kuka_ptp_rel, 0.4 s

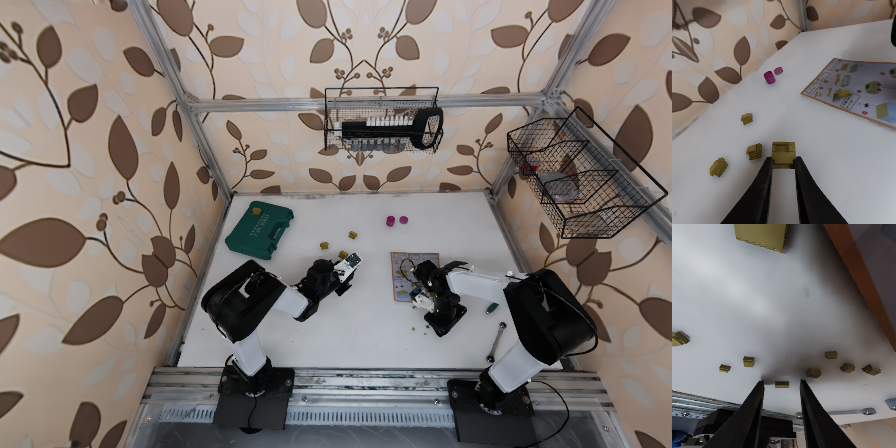R joints 29 95 46 -55 5 -13, 174 -221 16, -18 -18 -97, 68 -73 1, 37. L joints -36 99 27 46 0 22, 335 63 80, 73 -54 -42, -67 -66 -32, 24. Camera -135 51 881, 63 7 -78, 7 -100 -4

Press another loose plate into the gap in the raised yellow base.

R: PTP_REL {A1 -0.02, A2 0.61, A3 -0.40, A4 1.00, A5 0.01, A6 -0.04}
R: GRIP(35.7)
L: GRIP(0.0)
